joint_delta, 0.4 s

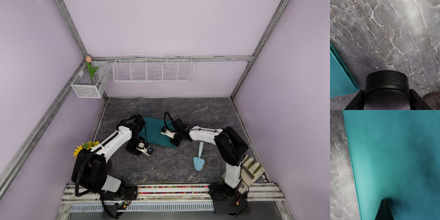R joints 41 111 66 -20 -12 -25, 310 4 31, 19 44 -88, 92 -39 1, 0. L joints -22 83 58 -65 -1 96, 220 219 97, -2 1 -100, -89 46 2, 58. Camera -122 51 900, 63 -1 -78, -1 -100 0

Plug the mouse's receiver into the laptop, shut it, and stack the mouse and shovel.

R490366474395544583512 L500500500500500500460
